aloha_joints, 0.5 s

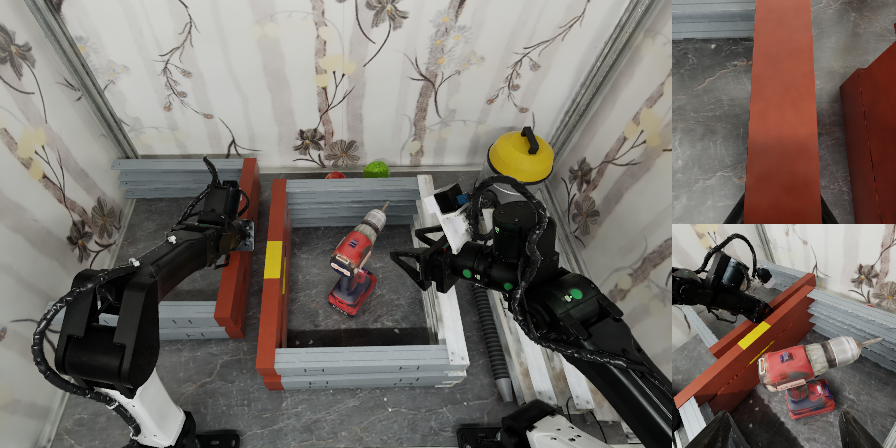R joints 24 57 58 -28 -25 3, 265 -106 314, 55 72 -42, 69 -68 -25, 70. L joints -11 102 65 -16 -5 -9, 446 238 94, 60 -2 -80, -3 -100 0, 32. Camera -81 20 876, 57 -1 -82, -2 -100 -1
[-0.183, 1.783, 1.128, -0.280, -0.089, -0.154, 0.34, 0.417, 0.993, 1.006, -0.481, -0.438, 0.058, 0.74]

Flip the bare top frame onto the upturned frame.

[-0.197, 1.795, 1.097, -0.154, -0.139, -0.259, 0.00, 0.399, 1.323, 1.291, -0.862, 0.041, 0.230, 0.73]
